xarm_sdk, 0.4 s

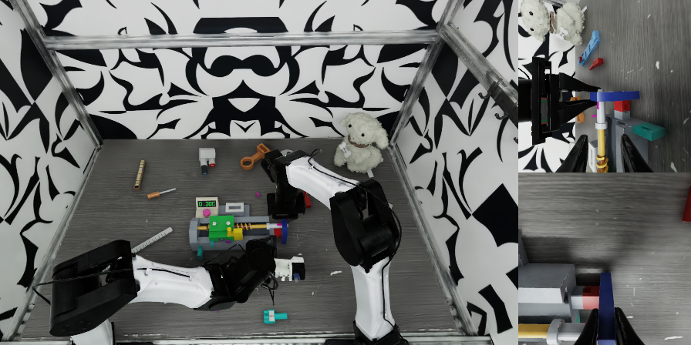R 349 -125 69, 0 0 -100, 3 -100 0, 14. L 249 -87 103, 77 -45 -45, -50 1 -87, 28. Camera -130 -47 861, 64 -1 -77, -1 -100 0
right.set_servo_cartesian([348.8, -125.1, 68.6, 179.9, -0.2, 1.6])
right.set_gripper_position(132)
left.set_servo_cartesian([248.8, -86.5, 103.4, -117.4, -12.4, -113.6])
left.set_gripper_position(264)

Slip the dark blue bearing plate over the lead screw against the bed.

right.set_servo_cartesian([348.5, -119.7, 68.4, 180.1, 0.1, 1.1])
right.set_gripper_position(0)
left.set_servo_cartesian([248.6, -86.6, 103.5, -117.4, -12.5, -113.5])
left.set_gripper_position(266)
